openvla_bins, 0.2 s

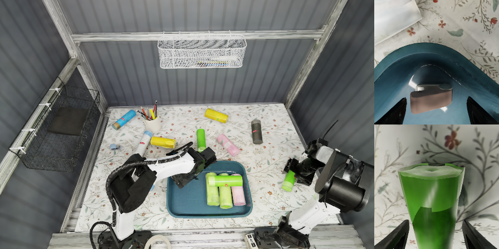R 493 246 910, -9 55 83, 81 53 -26, 72. L -13 238 891, -21 40 89, 75 -52 40, 78. Camera 893, -2 -63 -78

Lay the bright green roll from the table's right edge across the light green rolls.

128 128 128 128 128 128 190 126 113 114 129 126 125 205
